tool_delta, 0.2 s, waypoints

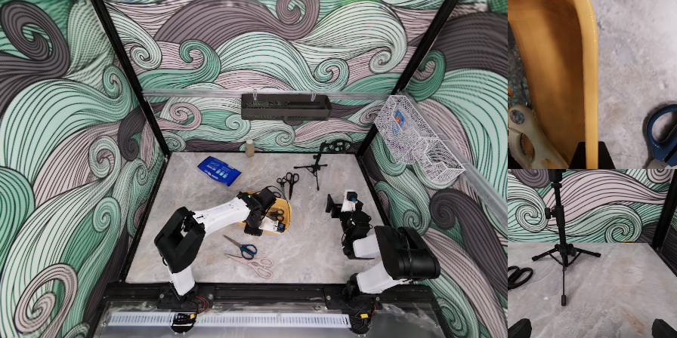R 386 768 485, 6 12 99, 100 -4 -6, 89. L 26 825 366, 16 98 10, -26 14 -96, 4. Camera 893, 1 77 64, 100 -1 0

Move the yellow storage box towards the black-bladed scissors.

R500500500500500500501 L507507520496505505496
